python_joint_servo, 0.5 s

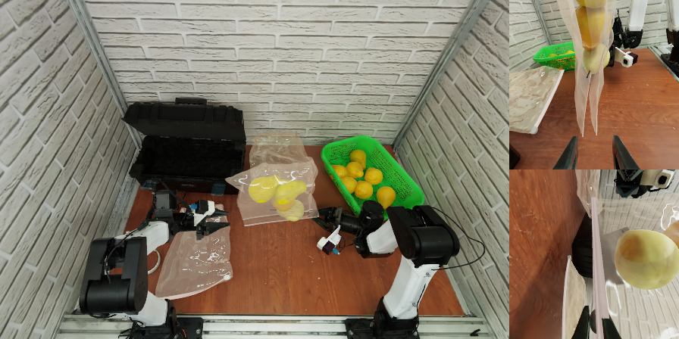R joints 3 110 27 71 -66 -108, 331 -134 100, 34 93 -9, -7 12 99, 10. L joints 3 87 36 1 78 56, 285 152 148, 18 -97 -16, -98 -17 -12, 31. Camera -120 64 895, 63 0 -78, 0 -100 1
right.servo_j([0.053, 1.924, 0.475, 1.238, -1.161, -1.887])
right.gripper.move(0.010)
left.servo_j([0.047, 1.515, 0.625, 0.018, 1.353, 0.985])
left.gripper.move(0.031)

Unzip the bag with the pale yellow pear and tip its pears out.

right.servo_j([0.049, 1.927, 0.468, 1.236, -1.176, -1.897])
right.gripper.move(0.000)
left.servo_j([0.033, 1.564, 0.619, 0.054, 1.406, 1.020])
left.gripper.move(0.030)
